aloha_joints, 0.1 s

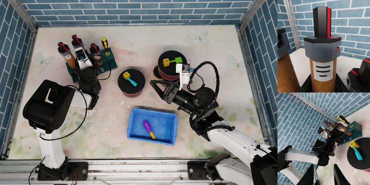R joints 25 75 25 50 -33 58, 298 -65 219, 53 85 -1, 44 -29 -85, 34. L joints -19 123 48 75 -41 0, 492 248 118, 93 37 0, 37 -93 0, 38. Camera 10 -12 845, 37 1 -93, 0 -100 -1
[-0.335, 2.142, 0.833, 1.316, -0.724, 0.008, 0.40, 0.440, 1.313, 0.438, 0.868, -0.571, 1.013, 0.35]

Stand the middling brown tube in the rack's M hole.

[-0.343, 2.135, 0.816, 1.320, -0.737, 0.009, 0.37, 0.440, 1.313, 0.438, 0.868, -0.571, 1.013, 0.36]
